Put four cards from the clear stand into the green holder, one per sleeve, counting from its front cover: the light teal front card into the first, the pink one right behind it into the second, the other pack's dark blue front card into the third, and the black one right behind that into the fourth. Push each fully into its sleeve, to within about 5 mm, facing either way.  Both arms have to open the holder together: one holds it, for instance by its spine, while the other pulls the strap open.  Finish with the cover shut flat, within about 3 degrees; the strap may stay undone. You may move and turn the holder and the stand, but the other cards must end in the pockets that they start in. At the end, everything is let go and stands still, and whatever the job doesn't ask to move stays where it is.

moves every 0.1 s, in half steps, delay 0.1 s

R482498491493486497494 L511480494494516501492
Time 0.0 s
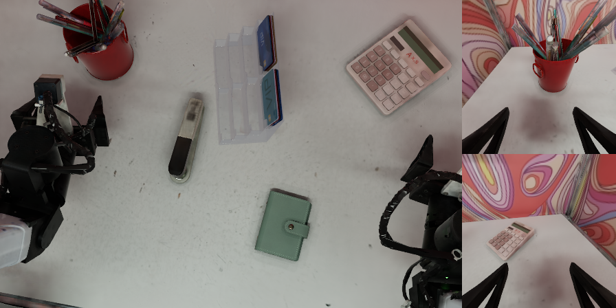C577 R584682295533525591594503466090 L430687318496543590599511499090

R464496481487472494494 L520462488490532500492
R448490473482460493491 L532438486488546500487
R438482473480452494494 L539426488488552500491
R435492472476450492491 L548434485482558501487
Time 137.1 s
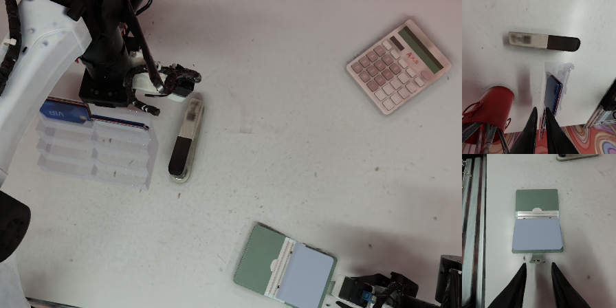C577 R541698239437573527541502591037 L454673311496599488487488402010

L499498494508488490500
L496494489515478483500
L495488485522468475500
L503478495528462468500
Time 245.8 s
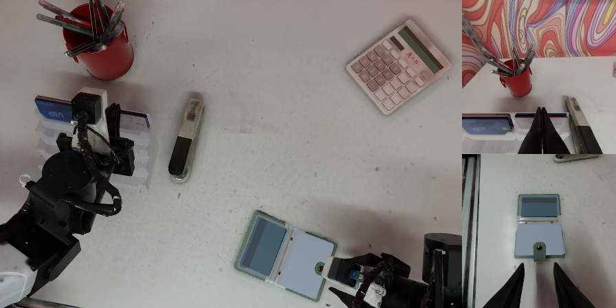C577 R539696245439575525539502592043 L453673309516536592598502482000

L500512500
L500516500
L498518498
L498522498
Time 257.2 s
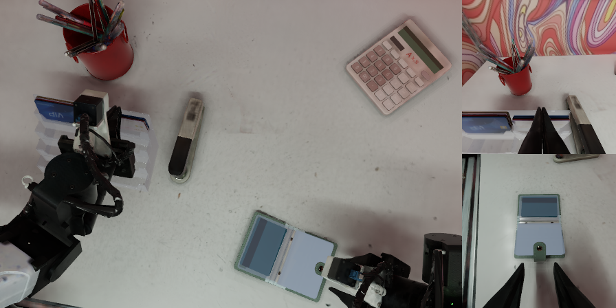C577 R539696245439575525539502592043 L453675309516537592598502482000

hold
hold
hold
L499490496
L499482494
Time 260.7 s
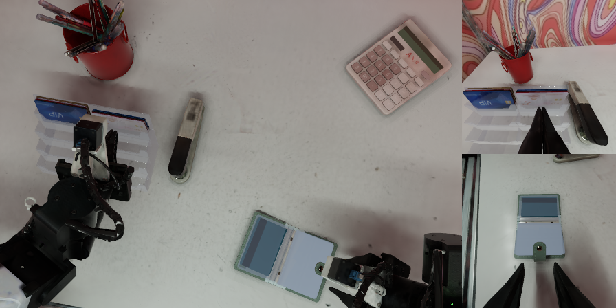C577 R539696245439575525539502592043 L451680301513541590598505483000

L510492520511504492500
L510484520511504492500
L510478522511504492500
L509478525509504494500
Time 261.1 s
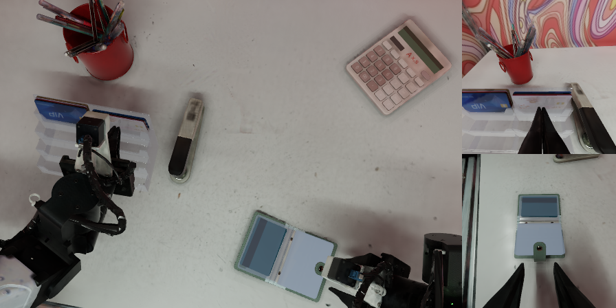C577 R539696245439575525539502592043 L451682303514540591599504483000

L509478525509504494500
L512474528509504494500
L514470530511504494500
L516466528511504494500
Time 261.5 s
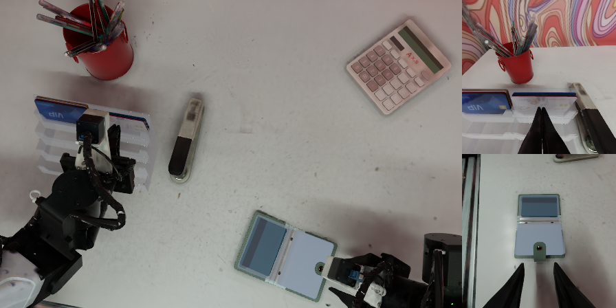C577 R539696245439575525539502592043 L451683304513541590599503484000

L515464524511504496500
L512464522511504496500
L512466520511504496500
L512468518511504496500
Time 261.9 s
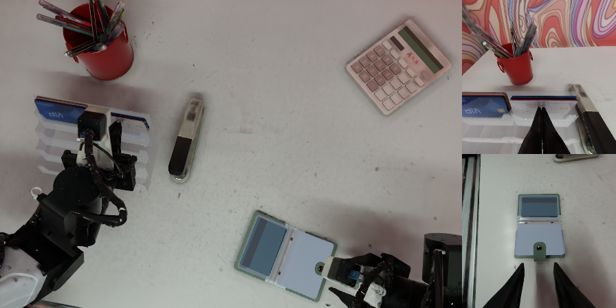C577 R539696245439575525539502592043 L451683305514541590599503484000

L512468518509504494500
L509472517509504496500
L506480511506504497500
L503490504
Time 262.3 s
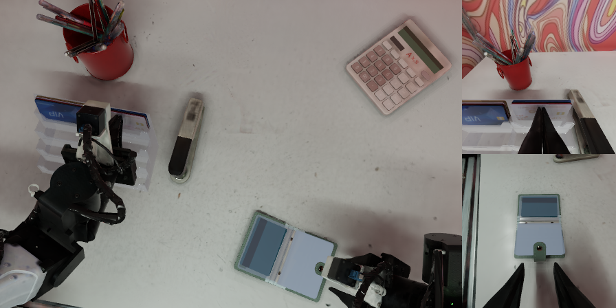C577 R539697245439575525539502592043 L452680307516537592598502482000

L502496502
hold
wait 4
L499490494
L498480488
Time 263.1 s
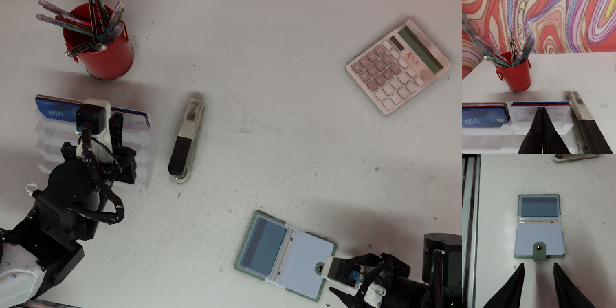C577 R539697245439575525539502592043 L453679307516536592598502482000

L498470490
L499472494
L498494500493498503500
L499514504489498506500
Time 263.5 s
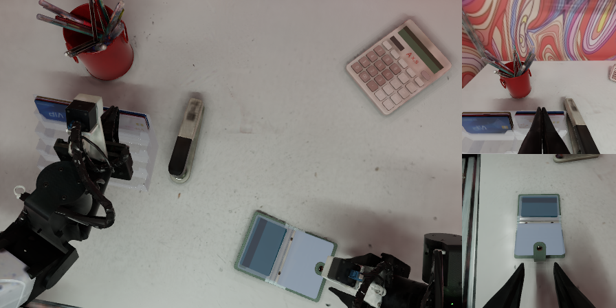C577 R539697245439575525539502592043 L453671308518531593598500482000

L499526506489500506500
L500526508489500506500
L499526504489500506500
L500522498491500506500
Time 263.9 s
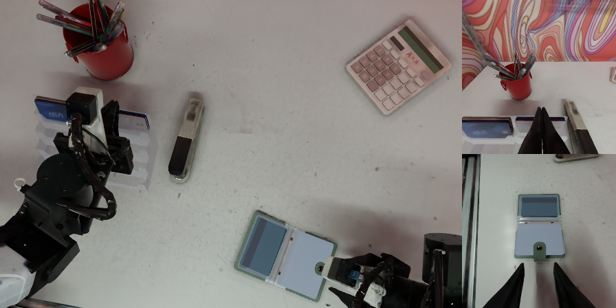C577 R539697245439575525539502592043 L453671310516532593598500483000

L499522496491500506500
L499526494491500506500
L499524494491500506500
L499522494493500505500
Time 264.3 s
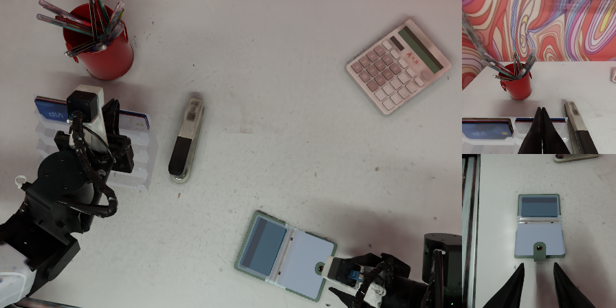C577 R539697245439575525539502592043 L453671310516533593598501483000

L499514496494500503500
L500508498
L500504498
hold
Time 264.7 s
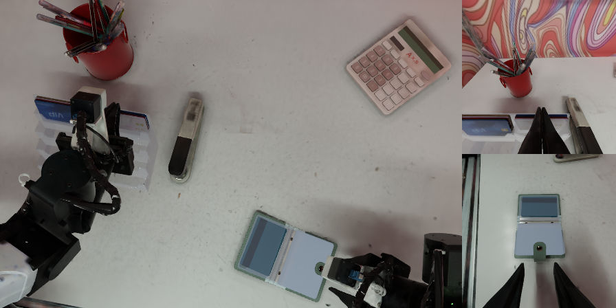C577 R539697245439575525539502592043 L453673309516537592598502482000

hold
L500504500
L500510500
L500516500
L500516500
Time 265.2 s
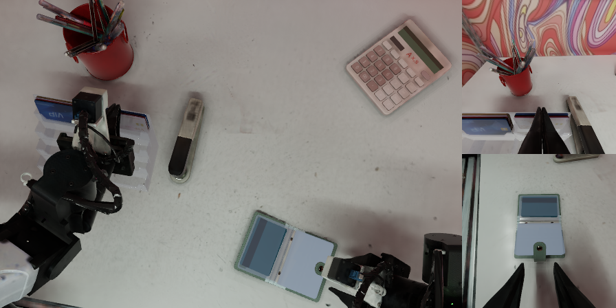C577 R539697245439575524539502592043 L453675309515538591598503482000

L500508500
L500502498
L497504494
L497504494
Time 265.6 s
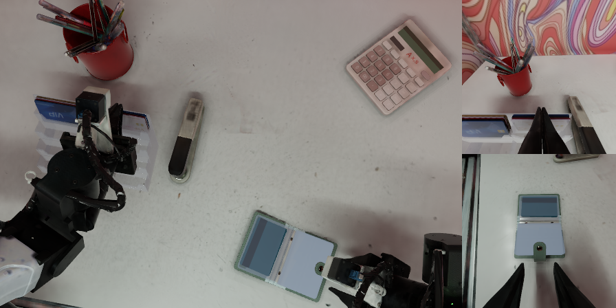C577 R539697245439575524539502592043 L453676310515538591598502482000

L497504494
L497504494
L497502496
L497504496
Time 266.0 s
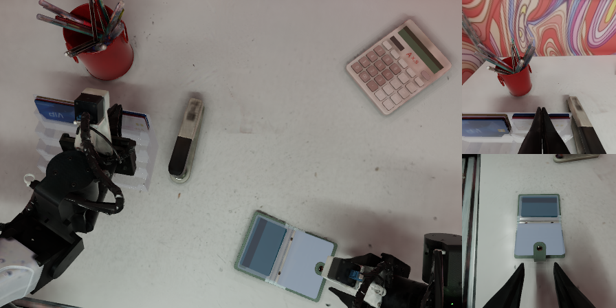C577 R539697245439575524539502592043 L453676310516536592598502482000

L500504498
L500504498
hold
L498504498
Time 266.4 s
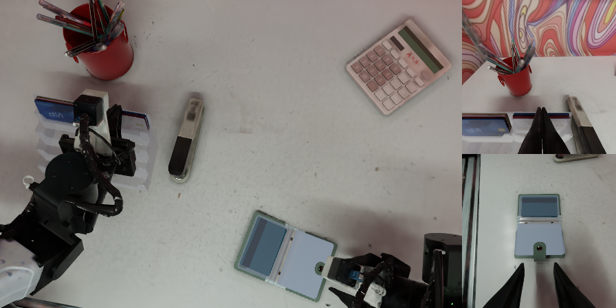C577 R539697245439575524539502592043 L453676309516536592598502482000

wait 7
L500498498
L499494496
L499490494
L498486492
L497492494
L500496498
L500500502
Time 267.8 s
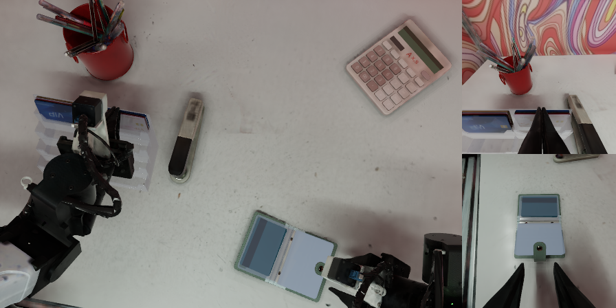C577 R539697245439575524539502592043 L452676308516537591598502482000

L503502504
L503502504
L503496506
L503484507507500497500
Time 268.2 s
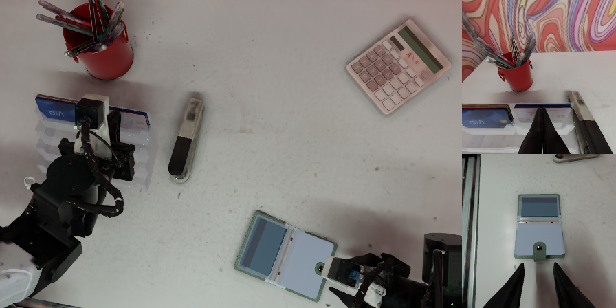C577 R539697245439575524539502592043 L452679308515540591598503482000

L506480509507500495500
L506480509507500495500
L505480507507500495500
L503480507507500497500
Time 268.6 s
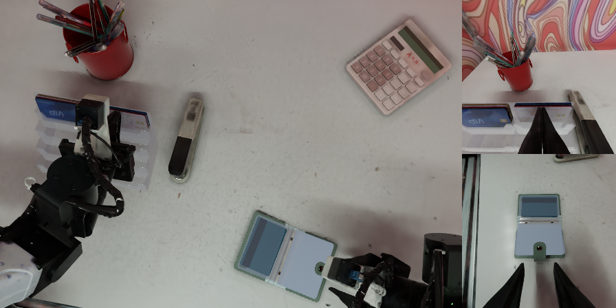C577 R539697245439575524539502592043 L452679308515539591598503482000

L503484507506500497500
L503488506
L503490504
L503492504
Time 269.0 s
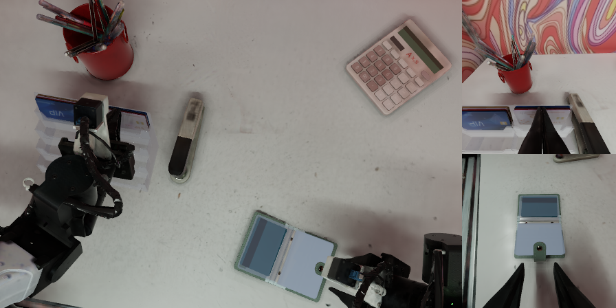C577 R539697245439575524539502592043 L452677308516537591598502482000

L501494504
L501494504
L503494504
L502494502
L502496502
hold
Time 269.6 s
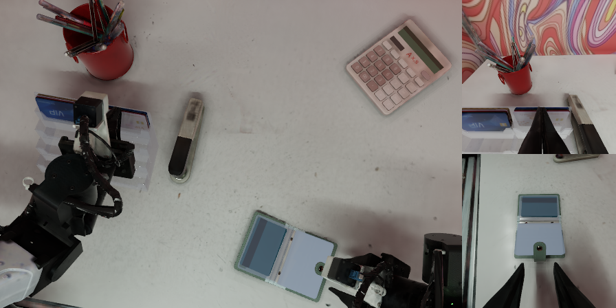C577 R539697245439575524539502592043 L453676309516537592598502482000

hold
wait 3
L498500498
L497496496
L500492498
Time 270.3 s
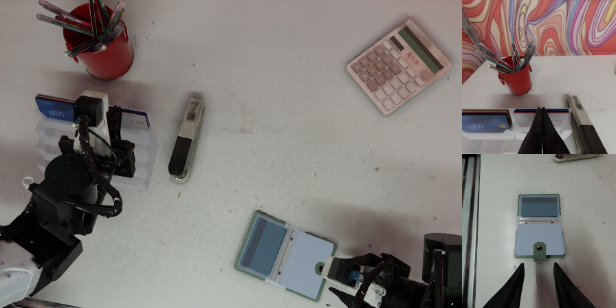C577 R539697245439575524539502592043 L453676309516536592598502482000

L500488498
L498492500
L498500500
L498506498
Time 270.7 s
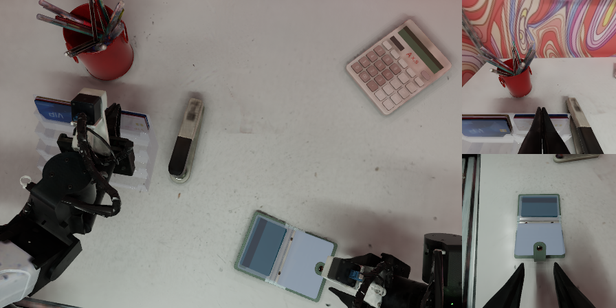C577 R539697245439575524539502592043 L453674309516535592598501482000

L499506496
L499506496
L499506496
L498504498
hold
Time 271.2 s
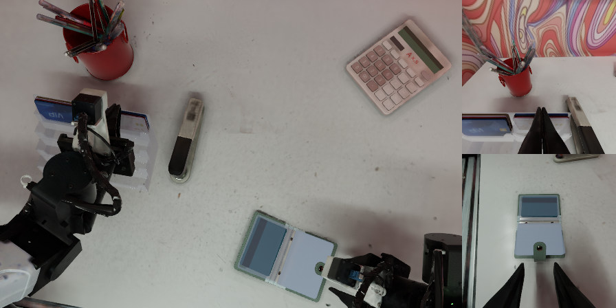C577 R539697245439575524539502592043 L453675309516536592598502482000

hold
hold
hold
hold
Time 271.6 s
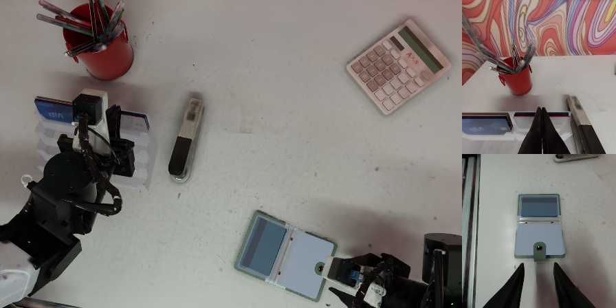C577 R539697245439575524539502592043 L453675309516537592598502482000

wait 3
L500502500
L500506500
L500510500
L500512500
L500512500
L500512500
L500512500
L500512498
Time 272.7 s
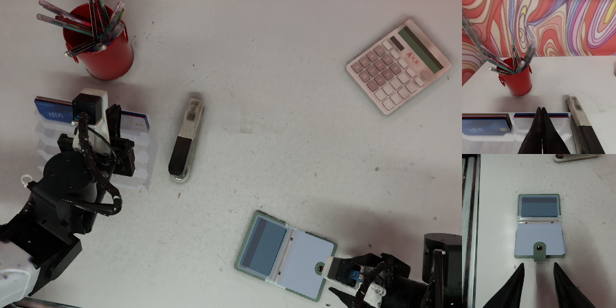C577 R539697245439575524539502592043 L453675309516537592598502482000

L500512498
L497510496
L497508496
L499506496
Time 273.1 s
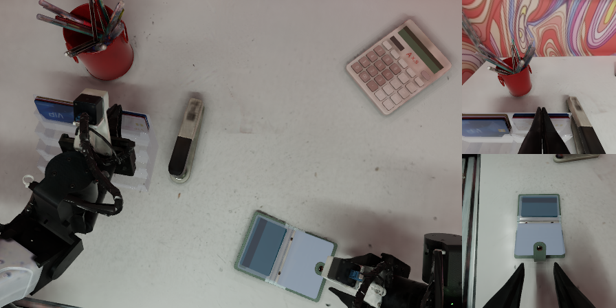C577 R539697245439575524539502592043 L453676309516536592598502482000

L500504498
L498504498
L498504498
hold
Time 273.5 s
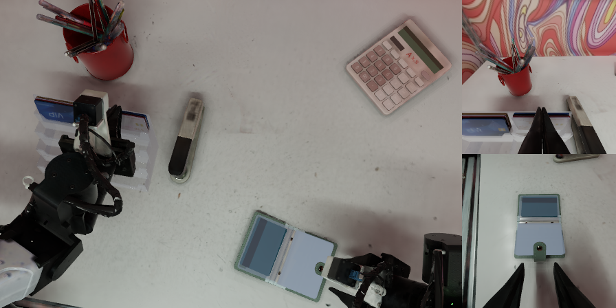C577 R539697245439575524539502592043 L453676309516536592598502482000

L500504498
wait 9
L499502494
L498502490
L498502488
L495502485
L498502488
L498504490
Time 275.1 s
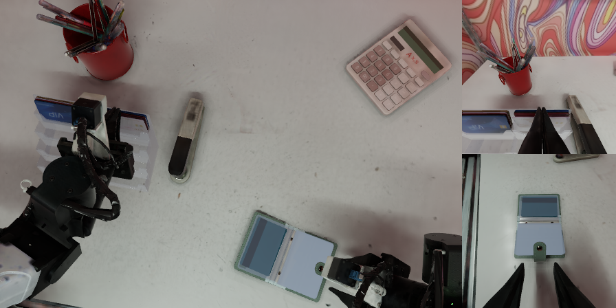C577 R539697245439575524539502592043 L452676308516536592598501482000

L499504494
L497504494
L497504496
L497504496
L499504496
L497504496
L498502498
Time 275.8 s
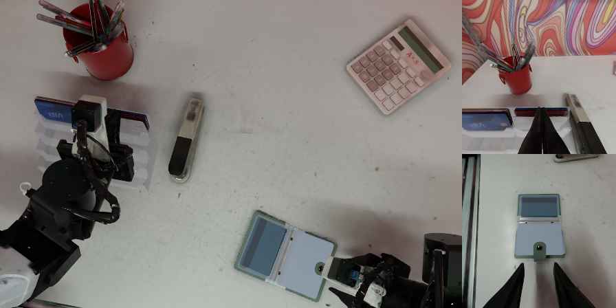C577 R539697245439575524539502592043 L452676307516536592598502482000

hold
hold
hold
hold
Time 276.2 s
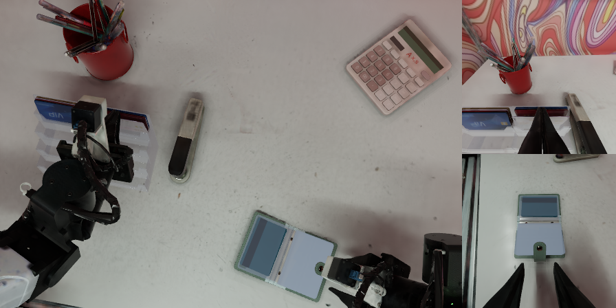C577 R539697245439575524539502592043 L452676307516536592598502482000

hold
L497502494
L498504490
L497504486
L497504484
L497504486
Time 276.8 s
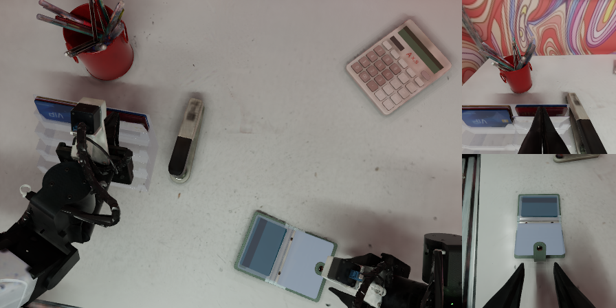C577 R539697245439575524539502592043 L452676306516536592598502482000

L498504492
L499504496
L500504498
L500504498
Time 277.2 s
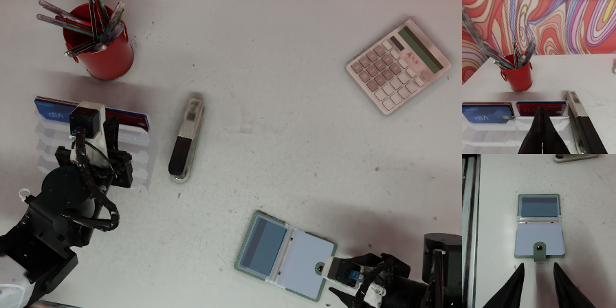C577 R539697245439575524539502592043 L452676305516537592598502482000

L500504498
L500504498
L500504498
hold
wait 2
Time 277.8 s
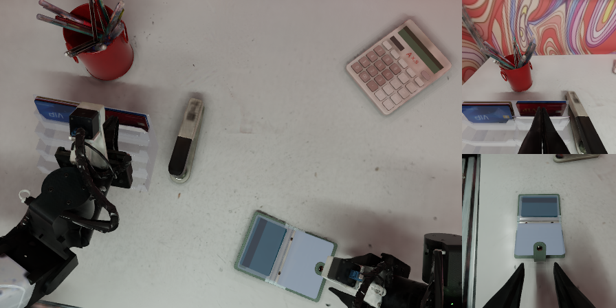C577 R539697245439575524539502592043 L452676305516536592598502482000

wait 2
L500492498
L500480498
L499472496499504504500
L500462498497508507500
L502458502494518513500
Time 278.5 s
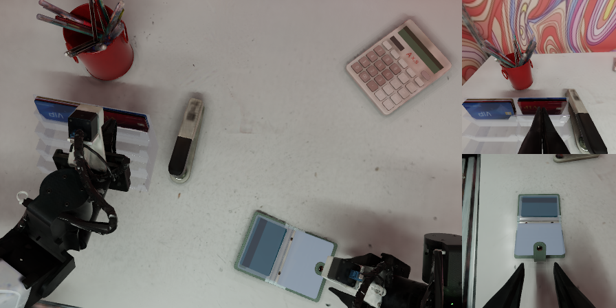C577 R539697245439575524539502592043 L451676303515539591598503482000

L509452504494528520500
L511446506492534524500
L515448503491540526500
L516452499491544528500
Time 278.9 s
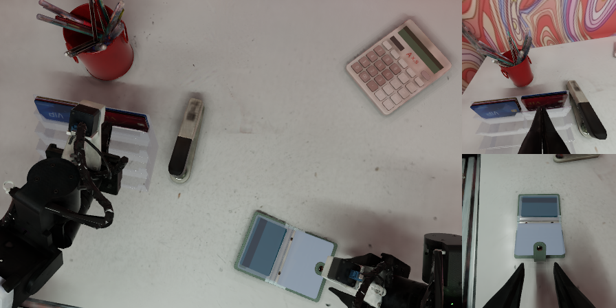C577 R539697245439575524539502592043 L450675302519549585595512472000

L513454495489546529500
L515454493489548529500
L515450495491548528500
L515450495491550528500
